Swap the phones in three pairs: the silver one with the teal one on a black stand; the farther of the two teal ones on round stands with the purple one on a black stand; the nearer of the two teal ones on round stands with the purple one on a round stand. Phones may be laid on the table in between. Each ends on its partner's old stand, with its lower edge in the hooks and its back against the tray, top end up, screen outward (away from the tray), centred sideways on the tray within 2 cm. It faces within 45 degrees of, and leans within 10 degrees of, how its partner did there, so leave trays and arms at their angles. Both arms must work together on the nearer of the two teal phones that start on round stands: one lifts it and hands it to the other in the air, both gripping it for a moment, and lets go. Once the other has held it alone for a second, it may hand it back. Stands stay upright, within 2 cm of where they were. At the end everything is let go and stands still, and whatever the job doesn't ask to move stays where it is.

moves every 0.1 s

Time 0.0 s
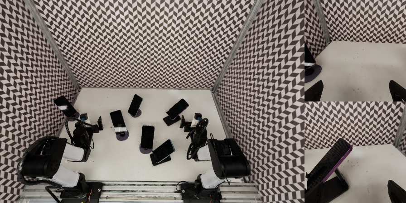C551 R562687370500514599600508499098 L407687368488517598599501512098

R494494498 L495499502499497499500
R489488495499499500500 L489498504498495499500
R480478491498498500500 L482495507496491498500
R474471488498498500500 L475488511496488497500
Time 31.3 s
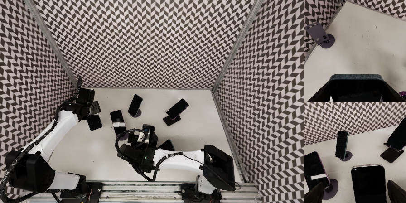C551 R490672337503533594598519490097 L410667370471576558590502543071

R533491513493509502500 L475501519503500502490
R535493514491510501500 L473502522503499502490
R539491518490511502500 L465502525503497502490
R532491514492509501500 L471500522504498502490
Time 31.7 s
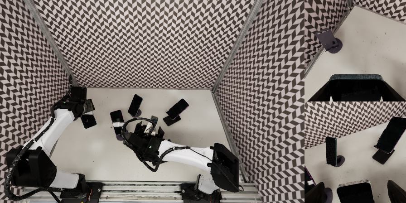C551 R499669344511540591595523478097 L400667373467575557588503547071

R533493511492508501500 L473497523505497502490
R534494511490509501500 L471497525506496503490
R538493516489511502500 L463497528507493503490
R532493512491509502500 L469499523506494503490
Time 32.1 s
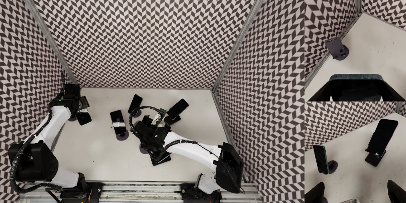C551 R510665351520548585590525465097 L389667378461573556584503555071

R530496510491508501500 L469498523506494503490
R530499510490509501500 L466496524507493504490
R532497515489511501500 L457495527508490504490
R527499511491509500500 L465497522506492504490
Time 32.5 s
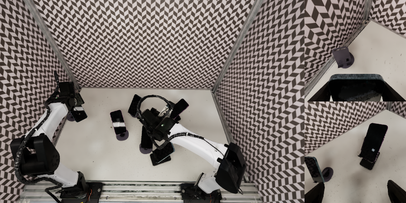C551 R518661357525555580585527454097 L379666383455570555579502562071

R523506511489509499500 L465497522506492505490
R523513511487509497500 L463496522507492505490
R525513516486512498500 L455495525508490505490
R522511510489510497500 L463497520506491505490
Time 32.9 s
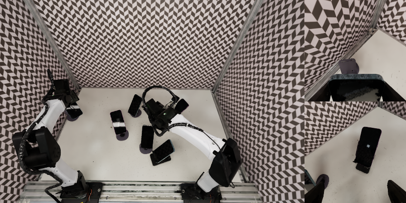C551 R524662364532562572579524444097 L369666387449567554573501568071

R521511510489511497500 L463498520506491504490
R523513513488512497500 L462499521506491504490
R523512515488513497500 L460499522506491504490
R528515518486516496500 L461502519506491504490
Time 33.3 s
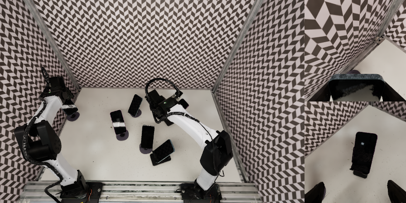C551 R529663371539567563572521434097 L359666392444565551568501574071

R525517516486516496500 L469503515505493503490
R522516513486514496500 L476502514504494503490
R521517507487513495500 L483501512504496502490
R519515502487511495500 L488500509504497502490
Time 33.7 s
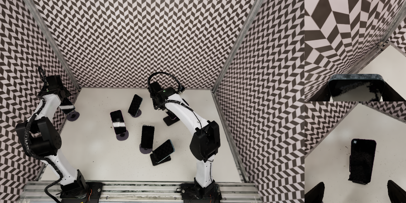C551 R534665380546572551562515423097 L354666394441564550565500576071

R516513500489510495500 L491502506503498502490
R515512499490509495500 L492502506503498502490
R515512496490508495500 L492502506503498502490
R513510495491507495500 L492502506503498502490
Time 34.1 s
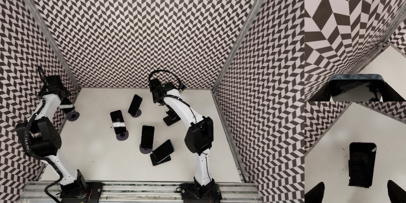C551 R535667384550574545557511418097 L354666394441563550564500577071

R512510495491506495500 L493502506502498502490
R512510495492506495500 L495503504
R512511496491506495500 L497502502
R512511495492506495500
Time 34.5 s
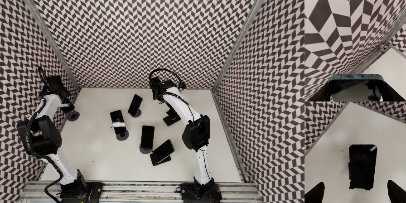C551 R537668386552575541553509416097 L353667396439562550563500578071

R510509493493505495500 L500497500
R509509490493504495500
R508507490494503496500
R507506491494502496500
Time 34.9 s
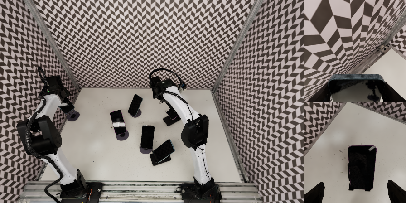C551 R537668386553576539551508415097 L352667396439561550563500578071

R507507491494502496500
R506506493495502496500
R505504495497501497500
R504501497
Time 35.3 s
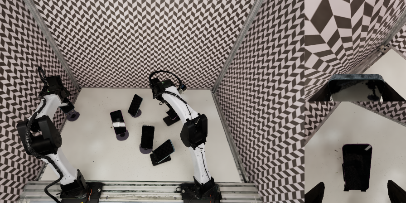C551 R538670384555576535550503414097 L352667396439561550563500578071

R503499499
R502499499
R502499499
R502499499
R502498500
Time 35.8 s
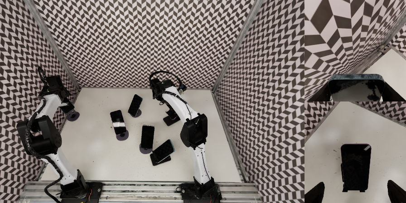C551 R539671384556576534550501414097 L352667396439561550563500578071

R501496500
R500495501
R500496501
R500496500
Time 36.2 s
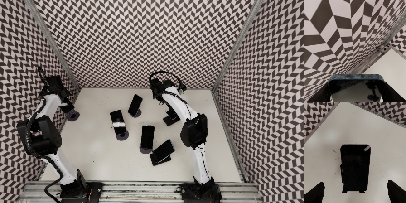C551 R539671384556576534550501414097 L352667396439561550563500578071

R500496500
R499497500
R500497500
R500497500
R499497500
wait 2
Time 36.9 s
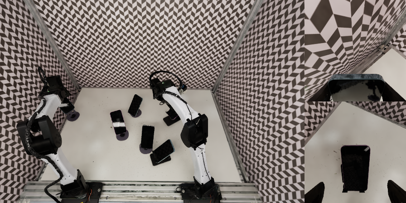C551 R539670384556575534550502414097 L352667395439562550563500578071

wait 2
L498504502
L497510503
L495518504
L494525505
L493531505498500499490
L493531504497500499490
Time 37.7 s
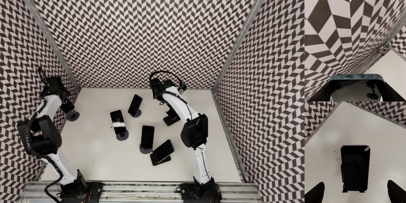C551 R539670384556575534550502414097 L352668396438560551563499578071

L493532503497501499490
L495532503
L496532502
L496532503497501499490
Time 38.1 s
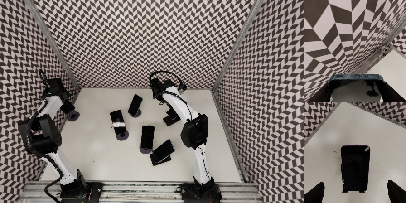C551 R539670384556575534550502414097 L351671397438560550562499578071

L497529503497501499490
L497530502497501499490
L498531501497501499490
L498532500497501499490
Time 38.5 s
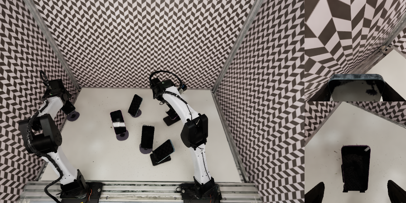C551 R539670384556575535550503414097 L351673397438560551562498578071

L498529500497501499490
L498526501497501499490
L498524501497501499490
L498523501497501499490
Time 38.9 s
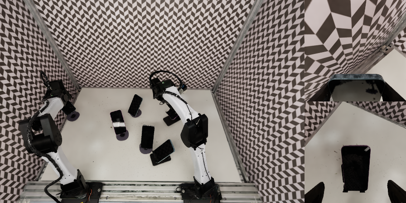C551 R539670384556575535550503414097 L351674397438560551562498578071

L498524501496501499490
L498524500496501499490
L498522499496501499490
L499515499497501499490
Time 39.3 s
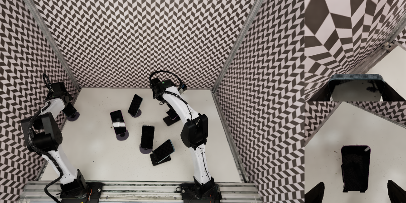C551 R539670384556575535550503414097 L350680397438562549562500578071

L499504501
L500497502
L501497502
L501498501
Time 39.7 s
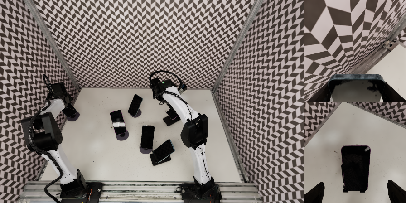C551 R539670384556575535550503414097 L350681397439562549563501578071

L501498501
L500498500
L500498500
L500498500
L500498500
L500498500
L500498500
L500498500
L500498500
L500498500
L500498500
L500498500
L500498500
L500498500501500500526
L500498500501500500526
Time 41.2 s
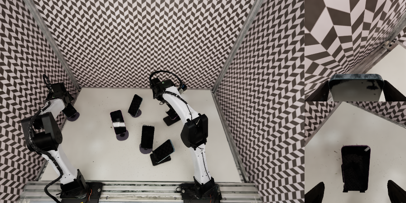C551 R539670384556575535550503414097 L350681397439562549563500578078

L500498500500500500517
hold
L501501498
L501501498
L504498495
L508494493
L514488488
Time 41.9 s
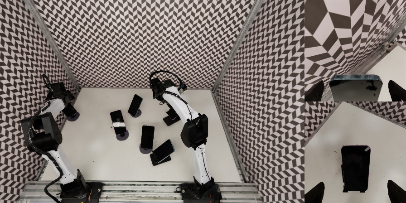C551 R539670384556575535550503414097 L350679397439561550563500578095

L520483483
L524485481499500500500
L527492480497501499500
L534501484496506499500
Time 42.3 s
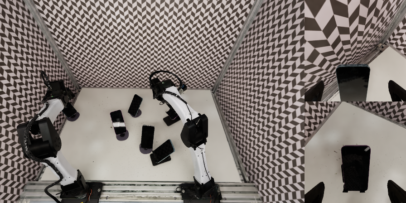C551 R539670384556575535550502414097 L356670394439559553565498576095

L540507487495510499500
L536510490496509499500
L540508495497513499500
L542508497497516499500
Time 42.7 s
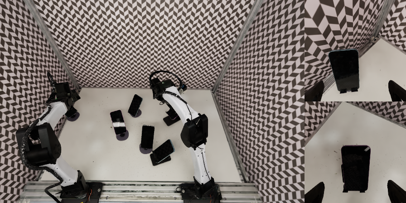C551 R539670384556575535550502414097 L367670391445560558572499569095

L543507498498517500500
L546504501499519500500
L548504503500520500500
L543504503500519500500
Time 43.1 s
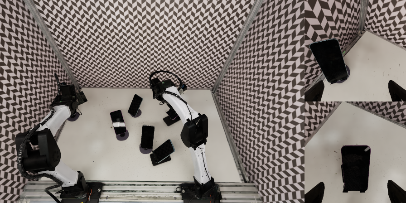C551 R539670384556575535550502414097 L378670390455561565582499557095

L545505503500520500500
L547505503500521500500
L543506502500519500500
L545505502501520500500
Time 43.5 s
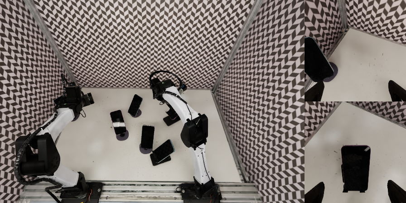C551 R539670384556575535550502414097 L391669391468560573591499541095

L546505502501520500500
L542505502501518500500
L545505502501519500500
L547505502501521500500
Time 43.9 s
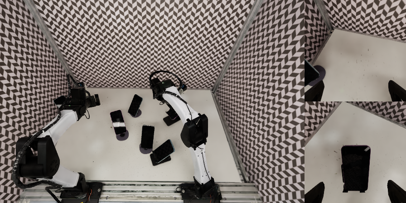C551 R539670384556575535550502414097 L404669392483559579597499522095

L543506501501519500500
L545505501501520500500
L547505500501521500500
L544505500501519500500
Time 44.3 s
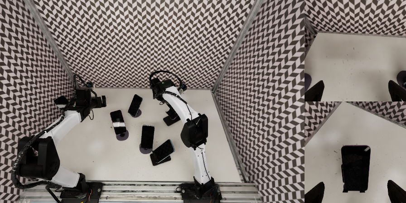C551 R539670384556575535550502414097 L417669393498559581600499504095

L547507499501520500500
L549508499501520500500
L546509499500519500500
L548512499500520500500
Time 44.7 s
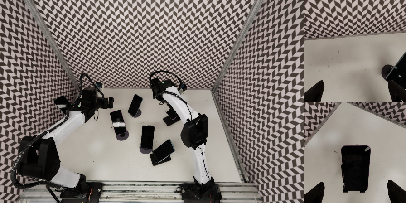C551 R539670384556575535550502414097 L430668393512557581599499486095

L548514499500520500500
L547516501500520500500
L550519500499520500500
L551519500500520500500
